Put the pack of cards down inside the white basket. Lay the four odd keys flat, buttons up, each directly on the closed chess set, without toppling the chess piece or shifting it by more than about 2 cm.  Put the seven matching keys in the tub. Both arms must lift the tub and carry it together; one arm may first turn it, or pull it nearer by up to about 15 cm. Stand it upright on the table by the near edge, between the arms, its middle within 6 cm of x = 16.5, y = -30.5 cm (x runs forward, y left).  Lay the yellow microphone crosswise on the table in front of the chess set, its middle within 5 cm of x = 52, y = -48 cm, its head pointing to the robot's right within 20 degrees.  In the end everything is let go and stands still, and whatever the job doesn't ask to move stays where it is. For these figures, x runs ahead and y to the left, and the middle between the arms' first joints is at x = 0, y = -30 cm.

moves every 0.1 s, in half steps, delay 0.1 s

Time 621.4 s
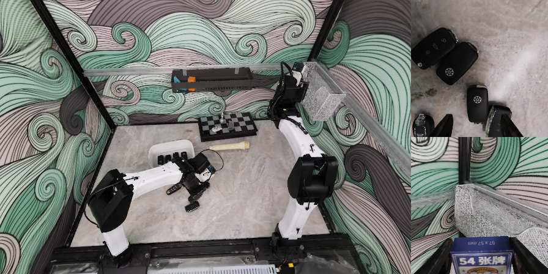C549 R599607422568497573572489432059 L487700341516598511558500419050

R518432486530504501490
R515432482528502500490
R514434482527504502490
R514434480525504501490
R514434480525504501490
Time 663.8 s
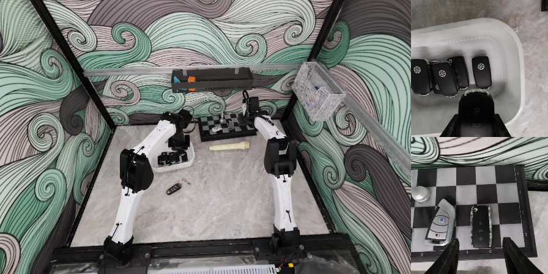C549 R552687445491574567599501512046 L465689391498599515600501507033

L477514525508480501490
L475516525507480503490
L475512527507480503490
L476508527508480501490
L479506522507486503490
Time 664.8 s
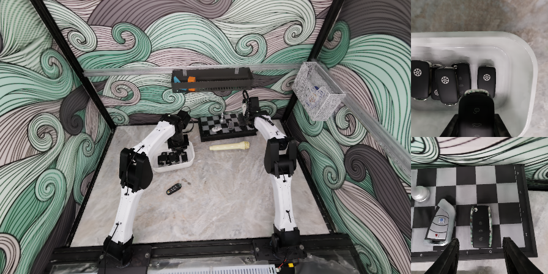C549 R552687445491574567599501512046 L463692394496599516598501520033

L486496514506496502490
L491496512
L495498507
hold
hold
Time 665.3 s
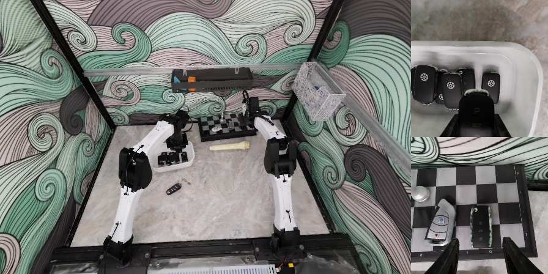C549 R552687445491574567599501512046 L461692396494598519598501522033

hold
L501500496
L501500496
L501498496
hold
L501498498
L501496498
L501496498
L503496499
L501496498
L500496500
hold
L501496498
L503496499
L500518500
L500540500
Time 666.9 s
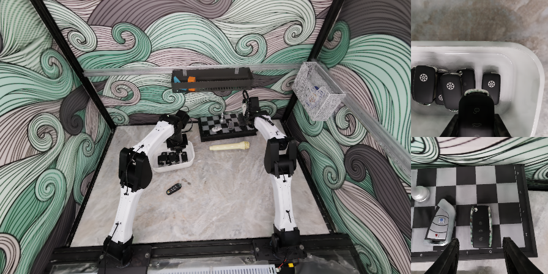C549 R552687445491574567599501512046 L460693396494598518598502522033

R485496483497494497500 L499554502
R469492469493490495500 L505550509
R454488448488482491500 L508534518509502495490
R437482430485474488500 L510524519510502495490
R430466421486468486500 L508512518510502495490
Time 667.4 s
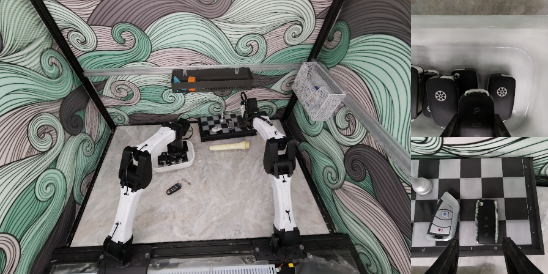C549 R547690440490578562599499517046 L460705394493599515597504522033

R430452421489466485500 L508510514508500497490
R436452421487464484500 L506504513506500496490
R438462418484462485500 L506500513505500498490
R439474414480458486500 L503500508
R435476412479454488500 L502500505
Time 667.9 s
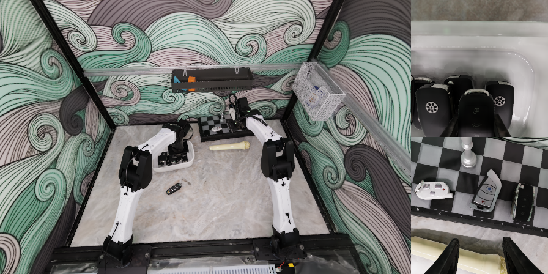C549 R534685428485584553592493537046 L460707395494598517598502522033

R434472412480450490500 L502502505
R431462413484448492500 L502502505
R430456415485446494500 L502502505503502499514
R430454415487446495500 L503502503503502499510
R430456415488444497500 L501480503501500498506
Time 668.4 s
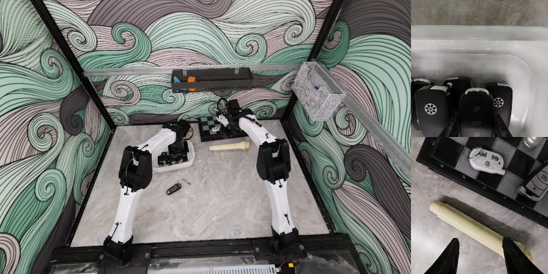C549 R522685415478590537577493563046 L460707395494598518598502522044

R434464412486444499500 L500458500
R439468414487446501500 L494428498503502499500
R443468420488448504500 L485406494
R454474431488456504500 L481408488
R449474426489454506500 L462406481506504500500
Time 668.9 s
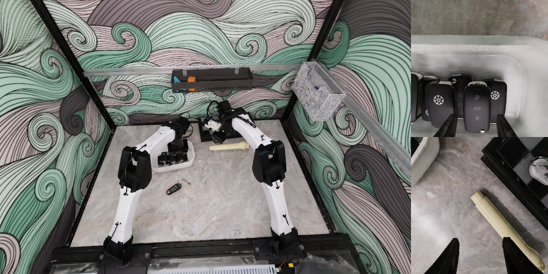C549 R510684404470593522555498583046 L460699395495598519598501522042

R442478424488450508500 L446416473508506501500
R435492412484446507507 L429430462510508502500
R432492409486442509507 L426442465513508501500
R431500408485442511500 L426454471514510501500
R435510408484442513500 L430460477519512501500
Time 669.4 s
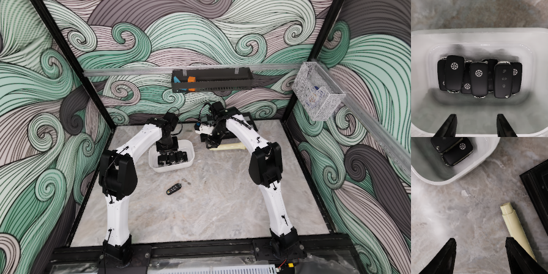C549 R500681394463592511532501595053 L449688388494597522598501520042

R434514410483444515500 L431466479521514502500
R435520408483444515500 L431468479522514500500
R434530405483444517500 L432468482523514501500
R435538404481444516500 L434470483523514501500
R437546402480446518500 L434474483523516501500
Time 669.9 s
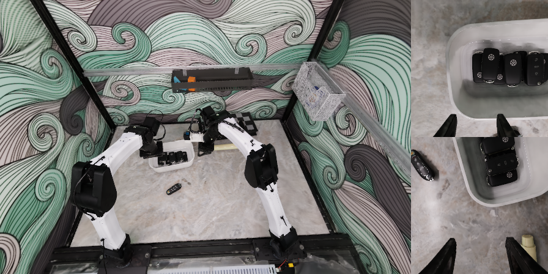C549 R486681380454588494496504600053 L431683379494595531599501515042

R438548405482448519500 L436476483523516501500
R440548406484452519500 L434478483522516500500
R438546411487454523500 L434480481522516500500
R437548415489456523500 L436482482522516500500
R440548418489460523500 L441484481519516501500
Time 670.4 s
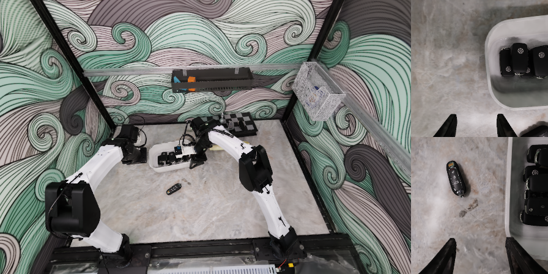C549 R474688366449583478468505594053 L415682371494591540599501512042

R458540436488470519500 L462484494515514500500
R464538443487474516500 L474486501513514499500
R470534450488478515500 L484488502511514498500
R473536449489480513500 L484492498511512498500
R478536446487482510500 L486490499511510500500
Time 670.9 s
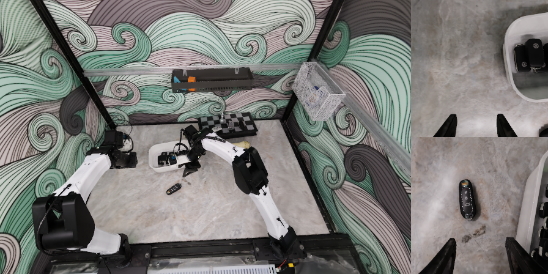C549 R466693360445578471454501589053 L408681368496589544600501508042

R481532450486484508500 L494488504509508499500
R485528456486486508500 L498488510509506499500
R490528460485490505500 L502488511508506497500
R495528459486490503500 L502490511508504497500
R495530459486490503500 L503490510507504498500
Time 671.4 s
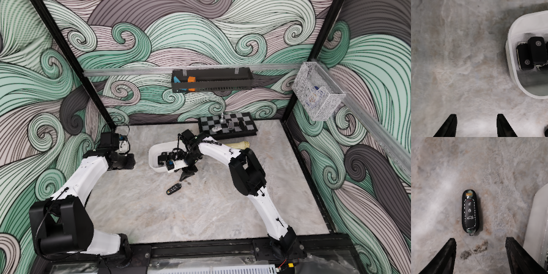C549 R462695357443576468449498586053 L406681367496589546600501506042

R493530457486490503500 L503490510507504498500
R495528459484490502500 L503490508505502498500
R499526463485492500500 L502494505
R502522467486494499500 L501496503
R505516470486494499500
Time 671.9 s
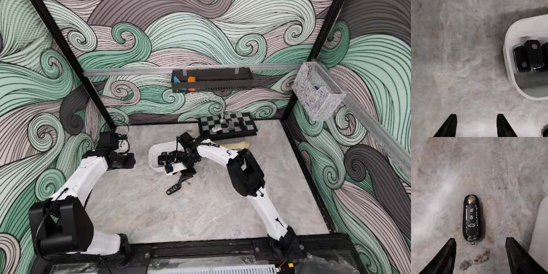C549 R460697355442574466446497584053 L407680368498588548600500505042

R505516470486494499500
R507516471486494499500
R507516471486496499500
R506514472486496497500
R506510479490498498500
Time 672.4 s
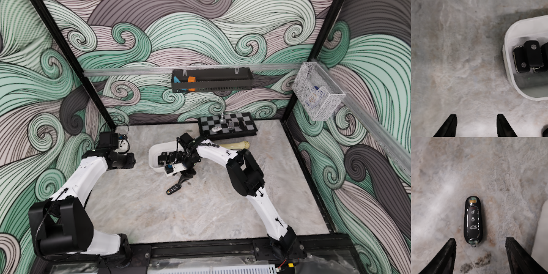C549 R461699353443573463445499584053 L407680368498588548600500505042

R503504486494498498500
R504500495
R503498499
hold
hold
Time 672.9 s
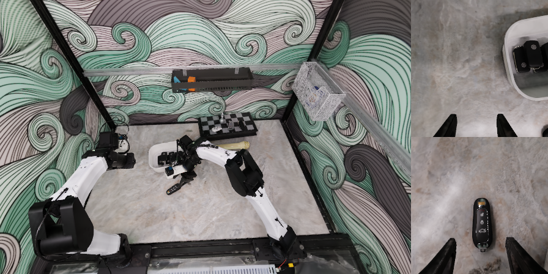C549 R461700351444572460444502583053 L407680368498588548600500505042

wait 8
R493522497 L511504515493498497500
R483544493 L521512530483496493500
R478560489 L532528545470492488500
R475568488500500500500 L540556541455490484500
R481558493 L543570528446488483494
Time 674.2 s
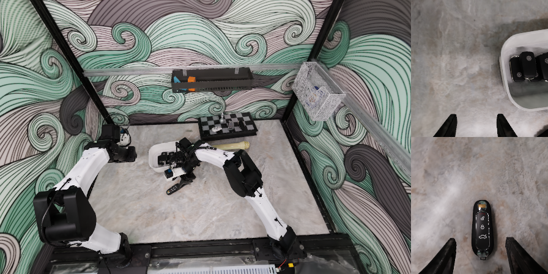C549 R459705349444572460443502582053 L409679377500590543600496507042

R486544499 L543572517442486484494
R489530502 L545568511440484483500
R490522503 L549566511438484482500
R493520502 L550560504444486484500
R496520500 L548554497448488486500
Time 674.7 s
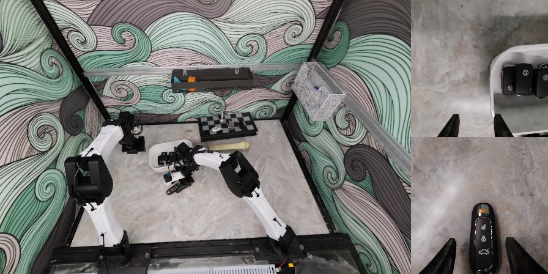C549 R457709348443572460443501582053 L415687389506598518598491517037

R498518499 L538542479459492490500
R498518499 L528532468468496494500
R498516499 L519530458474498496500
R500516500 L515528467480500496500
R500512500499500497465 L514526475483500495500
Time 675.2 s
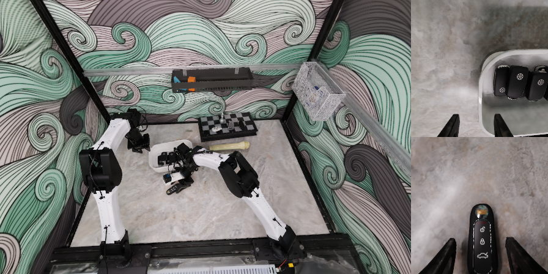C549 R457710348443572460443501582053 L418689390508599508597490522037

R502506501499500497465 L512526479484500496500
R501500503501500498480 L512526481486500497500
R499498502503500499489 L509520488490502498500
R499498504502500501489 L505510493
R499498502500500500489 L501504496
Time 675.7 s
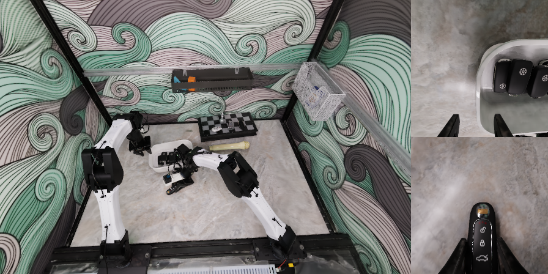C549 R457712348444572460444502583030 L420692387510599501597490522037

R499498502
hold
R499482502
R499464502
R509436510501504496490
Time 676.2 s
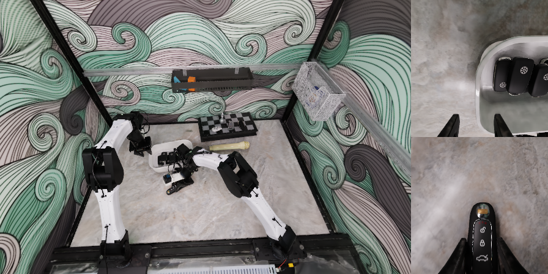C549 R457711348444572460444502583030 L420692387510599500597490522037

R515412517500510494490
R517412517500510494490
R528400526500516494490
R541388538503520493490
R542392540503522493490
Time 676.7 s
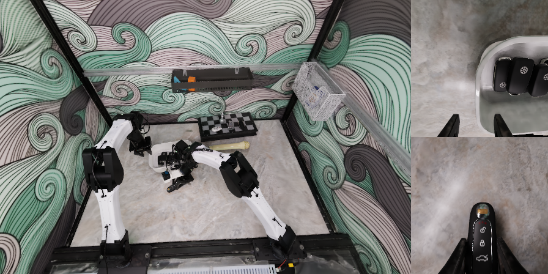C549 R460705350449577461449509585030 L420692387510599500597490522037

R547390551506524491490
R552398548504526491490
R560406549503530486490
R569408553503532486490
R572410558506536485490
